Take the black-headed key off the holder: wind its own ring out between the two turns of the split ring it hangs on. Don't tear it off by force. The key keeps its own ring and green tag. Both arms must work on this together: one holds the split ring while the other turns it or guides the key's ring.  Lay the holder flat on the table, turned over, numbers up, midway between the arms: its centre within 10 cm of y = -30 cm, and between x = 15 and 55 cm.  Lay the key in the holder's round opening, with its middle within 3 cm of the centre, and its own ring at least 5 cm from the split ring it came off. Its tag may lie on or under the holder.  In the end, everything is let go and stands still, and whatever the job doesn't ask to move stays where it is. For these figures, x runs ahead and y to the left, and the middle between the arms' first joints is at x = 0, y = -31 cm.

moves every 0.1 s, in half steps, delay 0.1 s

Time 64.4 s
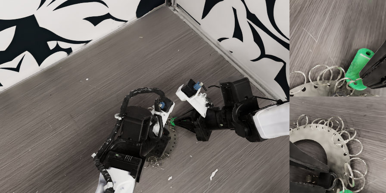C561 R520679336420556518541530586002 L512683334544563564583499444017

R488458502512484498500 L488446496498484501490
R478448493512484498500 L477432489501482497490
R467436486514482497500 L465416485502482495490
R459426481514482497500 L456402480505480492490
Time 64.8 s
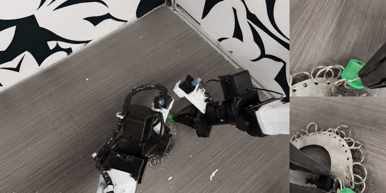C561 R518673335419557515535526590002 L510677332539564567587498451017

R457420486516482496500 L455392487509480488490
R458424485515484494500 L455392487510480488490
R463430486515486494500 L453394489512480487490
R456438478512488493500 L446400479512482487490
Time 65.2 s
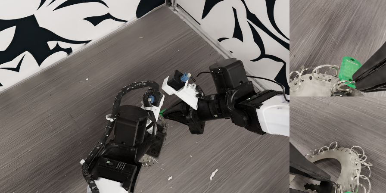C561 R509660331418556511524518595002 L503664328533561572592495461017

R447442471511490494500 L439402473512484487490
R437444468511492494500 L430400470512486487490
R436444470511494494500 L428396473515488488490
R438444470507496495500 L430394472515488488490
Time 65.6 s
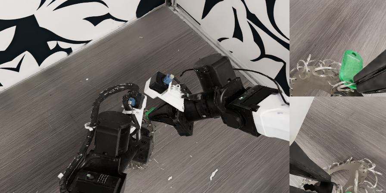C561 R500652325418556508516511598002 L494657322530560574594492468017

R440446469507498495500 L432394472517490487490
R441454466505502496500 L431402470515494488490
R439460467507506495500 L433408467515498488490
R438464470507508495500 L433412467515502488490
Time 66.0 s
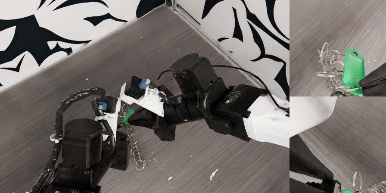C561 R488644317418557505511506599002 L481648315527559576596488475017

R436464470507510495500 L436414464515504488490
R434464477507512495500 L437416461513506489490
R432470478507512495500 L435420462512506491490
R439482484504512494500 L442428464511508490490
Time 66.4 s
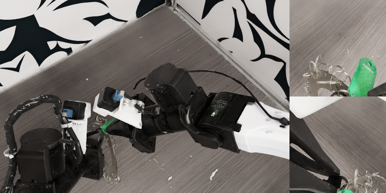C561 R477637309417556508510501599002 L470642308529557577596483476017

R449492489502512495500 L453434466510508488490
R457498494500512494500 L465438468512508487490
R463498499498512494500 L473438472512508487490
R467496502499512496500 L478440476512508487490
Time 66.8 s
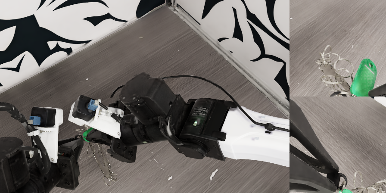C561 R471636305418557508510501599002 L464639304532556576595477477017

R472496506501512497500 L488440479508502486490
R477498508501512497500 L494442479503498486490
R484502514501512497500 L501446485505498490490
R482502515501510497500 L503444486504498488490
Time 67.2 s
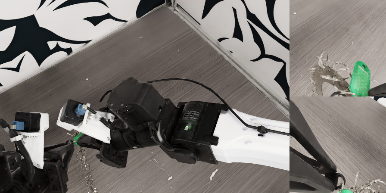C561 R468635303419557508511501599002 L461638301532557575594472481017

R480498514501510497500 L502444487504496488490
R479494512504508499500 L500446487502496489490
R481490511504508501500 L501448491503496490490
R483492513503508501500 L502450495503496490490
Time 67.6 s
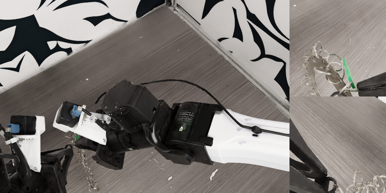C561 R467635302419559508511502599002 L461638298533560573593466486017

R485492516503510501500 L503448497505498490490
R485492516503510501500 L504446499505498490490
R485492518504508501500 L503440503508498493490
R487492517505508502500 L502438506511500496490
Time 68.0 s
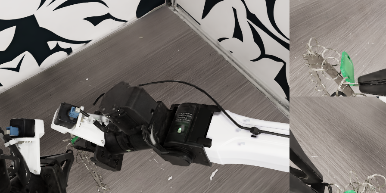C561 R466636302420559508512502599002 L462639296533562571592462491017

R487492517505508502500 L501438508514502497490
R487494517505508502500 L499440509516502498490
R488492515503506503500 L501440508516502498490
R491492512503506503500 L503444508515504499490
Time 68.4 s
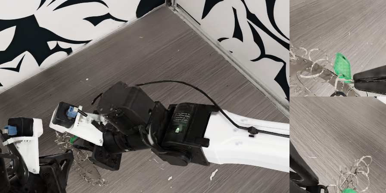C561 R466636303420559511514501599002 L462636297533561572592461491017

R495492508 L502460506513504500490
R496492506 L501480504506502500490
R500500506 L500496500
R501504504
